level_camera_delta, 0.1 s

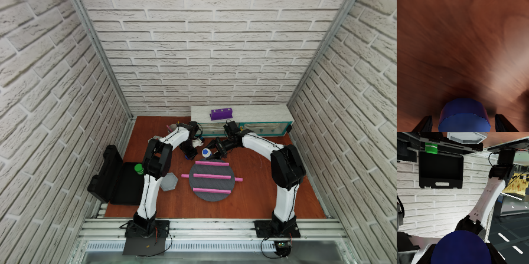R 41 692 417, -92 16 -36, 37 11 -92, 44. L -61 859 510, 1 100 1, 60 0 -80, 63. Camera 879, 0 78 63, 100 0 0

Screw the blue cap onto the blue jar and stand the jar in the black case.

R500500500500500500495 L498505497499500501469
